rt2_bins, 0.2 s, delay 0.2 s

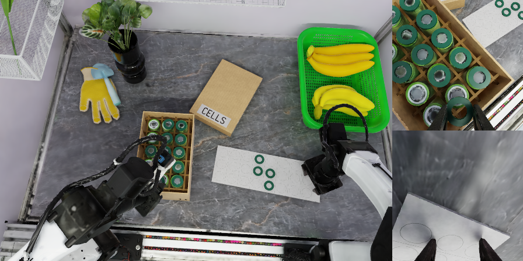R 217 -297 18, -10 0 -100, -91 -41 8, 49. L 159 156 186, 39 -35 -85, -67 -74 0, 30. Camera 43 53 901, 34 2 -94, 6 -100 0

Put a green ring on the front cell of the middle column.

0 128 128 128 128 128 128 116 128 128 128 129 128 128 183
